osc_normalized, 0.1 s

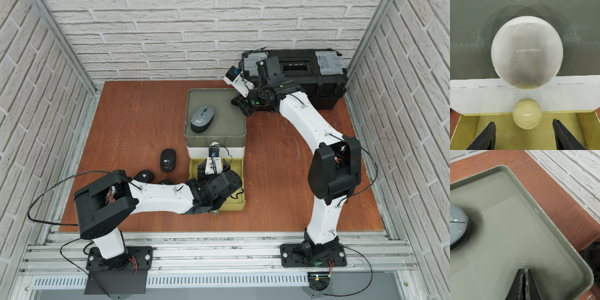R 455 -70 222, 43 62 -65, 84 -55 3, 0. L 286 2 104, 91 -2 -42, -3 -100 -3, 59. Camera -141 -39 908, 51 1 -86, -1 -100 -2

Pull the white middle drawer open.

[0.000, 0.000, 0.000, 0.000, 0.000, 0.000, 1.00, 0.000, 0.000, 0.003, 0.000, 0.000, 0.000, -0.27]
